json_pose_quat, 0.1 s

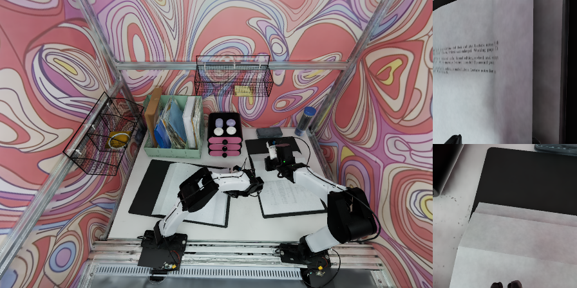R 404 -167 111, 68 23 -69, 31 -95 0, 2. L 265 64 39, 39 54 -74, -7 -79 -61, 43. Camera -143 38 891, 63 8 -77, 9 -100 -2
{"right": {"position": [0.404, -0.167, 0.111], "rotation": [0.062, -0.909, -0.146, -0.386], "gripper": 0.002}, "left": {"position": [0.265, 0.064, 0.039], "rotation": [0.312, -0.928, 0.098, -0.180], "gripper": 0.043}}

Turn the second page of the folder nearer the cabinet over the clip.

{"right": {"gripper": 0.001}, "left": {"position": [0.279, 0.065, 0.051], "rotation": [0.294, -0.930, 0.097, -0.199], "gripper": 0.044}}
